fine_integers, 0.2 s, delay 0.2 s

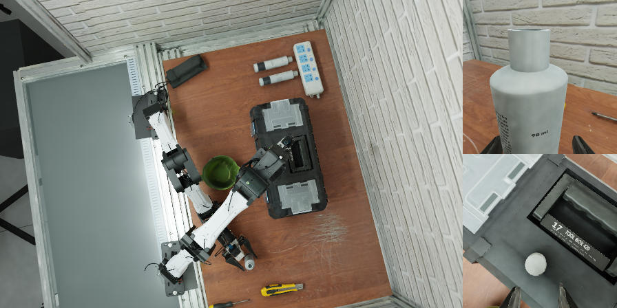R 410 54 228, 41 36 -84, 66 -75 -1, 33. L 285 -301 70, 60 -80 -1, -80 -60 0, 60. Camera 260 -65 1332, 1 13 -99, 99 -12 -1
41042,5360,22774,-26534,-9900,-7799,3326,28472,-30101,7030,16749,-8386,16555,5973

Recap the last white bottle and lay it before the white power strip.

41045,5358,22781,-26528,-9897,-7812,3332,28412,-30102,7430,16732,-8432,16586,0
